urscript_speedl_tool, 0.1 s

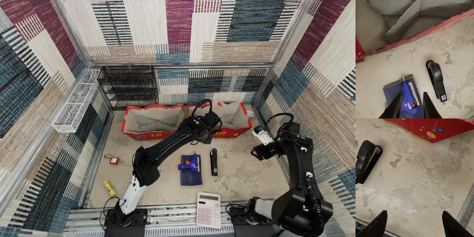R 408 709 374, -18 90 39, 90 -1 44, 77. L 131 703 447, 23 89 39, 92 -6 -39, 30. Camera 903, -1 77 64, 100 1 0

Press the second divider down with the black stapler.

speedl(in_tool([0.000, 0.000, 0.000, 0.00, 0.00, 0.00]), a=5) # right
rq_move(44) # right
speedl(in_tool([-0.047, 0.063, 0.018, 0.12, 0.02, -0.13]), a=5) # left
rq_move(175) # left
